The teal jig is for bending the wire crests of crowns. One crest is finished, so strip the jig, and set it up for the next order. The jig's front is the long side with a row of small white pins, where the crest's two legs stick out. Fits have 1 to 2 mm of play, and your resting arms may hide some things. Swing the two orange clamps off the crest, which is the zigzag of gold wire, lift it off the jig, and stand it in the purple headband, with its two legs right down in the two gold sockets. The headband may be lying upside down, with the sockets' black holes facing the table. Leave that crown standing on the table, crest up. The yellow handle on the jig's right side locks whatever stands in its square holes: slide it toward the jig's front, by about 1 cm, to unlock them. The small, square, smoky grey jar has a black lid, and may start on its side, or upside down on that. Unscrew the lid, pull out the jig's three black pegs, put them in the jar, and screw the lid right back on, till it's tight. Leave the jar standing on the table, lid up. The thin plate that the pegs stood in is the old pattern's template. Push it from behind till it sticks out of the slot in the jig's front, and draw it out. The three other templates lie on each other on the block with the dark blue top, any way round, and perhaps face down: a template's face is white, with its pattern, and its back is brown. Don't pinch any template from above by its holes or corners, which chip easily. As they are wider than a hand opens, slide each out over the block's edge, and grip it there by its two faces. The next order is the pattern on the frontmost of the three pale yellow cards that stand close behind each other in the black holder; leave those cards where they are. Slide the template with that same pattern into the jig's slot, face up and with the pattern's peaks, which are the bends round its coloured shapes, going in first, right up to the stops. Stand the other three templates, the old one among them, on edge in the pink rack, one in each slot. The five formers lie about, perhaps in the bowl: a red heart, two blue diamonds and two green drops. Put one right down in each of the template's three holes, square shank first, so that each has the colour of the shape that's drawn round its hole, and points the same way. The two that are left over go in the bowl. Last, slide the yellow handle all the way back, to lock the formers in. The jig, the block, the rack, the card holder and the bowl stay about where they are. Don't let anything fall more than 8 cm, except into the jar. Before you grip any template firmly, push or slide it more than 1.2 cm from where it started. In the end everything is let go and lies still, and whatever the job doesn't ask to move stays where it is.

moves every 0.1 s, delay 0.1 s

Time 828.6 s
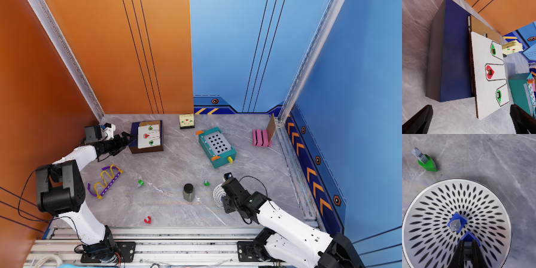C549 R534703338487588546595498530010 L412686406547560565575435506092

R497496505
R498496503
R498497502
R499498501
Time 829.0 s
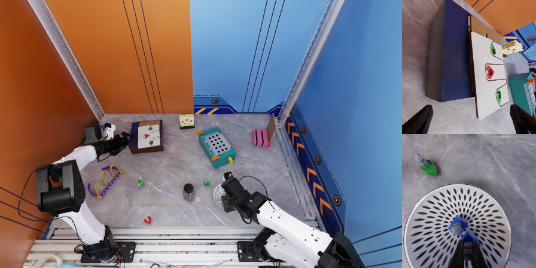C549 R533702339486587547595499530010 L412686406547560565575435506092

R499498501
R499498501
hold
R499498501
hold
hold
R499498500
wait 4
R508504493496501496514
R515509486493502493513
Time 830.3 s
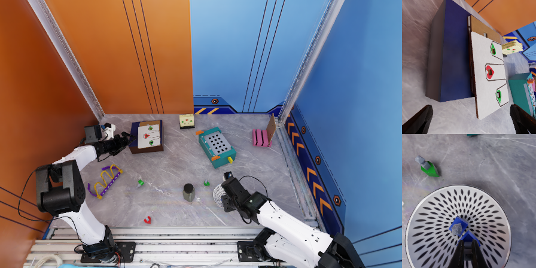C549 R533702339486587547596499530011 L412686406547560565575435506092

R513493485495502495511
R509477485498502498500
R496458498505503504500
R487452507510504508500
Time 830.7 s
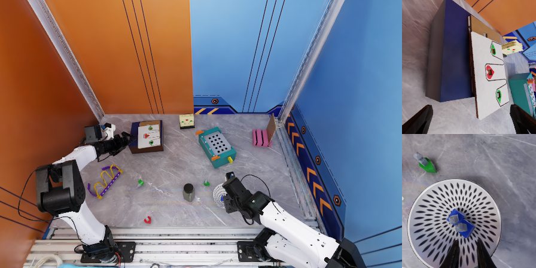C549 R534694337486586549596500528021 L412686406547560565575435506092

R483464516509507508540
R481476522507508508540
R480483526506509507532
R474483530507509508512
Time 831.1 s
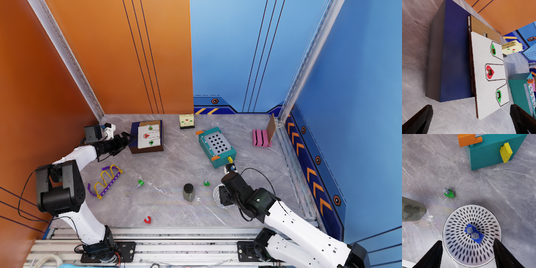C549 R528683343482580558597507522066 L412686406547560565575435506092

R470480531509509510506
R467476533510509511500
R475480527509507510500
R474482527508507510500
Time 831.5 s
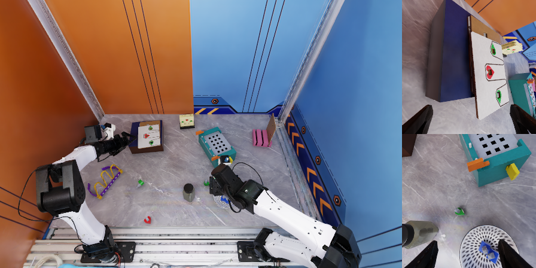C549 R519679351480575563598513515071 L412686406547560565575435506092

R473483527508507510500
R466480531509508512500
R473483526508507510500
R472483526509507511500
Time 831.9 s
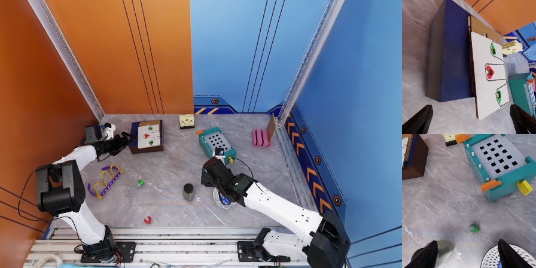C549 R510674359478568570597522509071 L412686406547560565575435506092

R471483527509508512500
R464481530509508513500
R472484524508506511500
R471484524508507512500
